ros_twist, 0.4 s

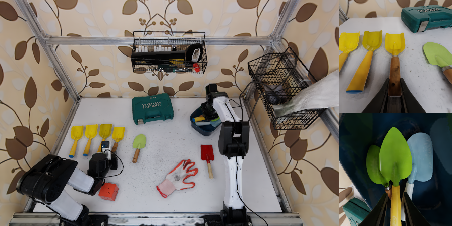R 543 -275 60, 33 1 -94, -90 -30 -32, 31. L 322 241 22, 86 -6 -50, -7 -100 0, 21. Camera -132 -63 889, 64 1 -76, 0 -100 -1

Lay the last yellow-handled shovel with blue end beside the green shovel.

right_twist: {linear: {x: 0.005, y: 0.000, z: -0.013}, angular: {x: 0.01, y: 0.00, z: -0.01}}
right_gripper: {position: 0.031}
left_twist: {linear: {x: 0.000, y: -0.001, z: -0.001}, angular: {x: 0.00, y: 0.00, z: 0.00}}
left_gripper: {position: 0.000}
